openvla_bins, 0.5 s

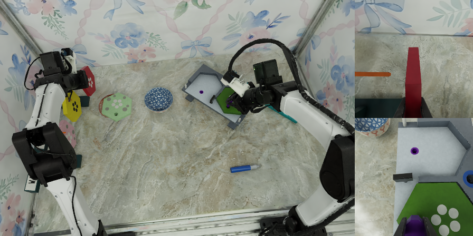R 195 -64 839, -48 4 88, 62 -69 37, 19. L -379 -156 915, 2 -25 97, 99 -13 -5, 15. Camera 853, -2 -47 -88

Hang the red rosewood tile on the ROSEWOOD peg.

128 128 128 128 128 128 0 127 127 129 128 128 128 0
